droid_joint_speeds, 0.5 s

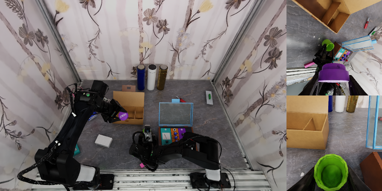R joints 74 114 54 5 63 52, 251 23 52, 92 -1 -39, 0 -100 2, 51. L joints -9 81 80 -71 36 -53, 271 161 236, 15 -60 -79, 54 -62 57, 51. Camera -116 62 882, 62 -2 -78, -1 -100 1

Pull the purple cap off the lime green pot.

[0.00, 0.05, -0.03, 0.07, 0.00, 0.01, 0.59, 0.00, 0.00, 0.00, 0.00, 0.00, 0.00, 0.58]
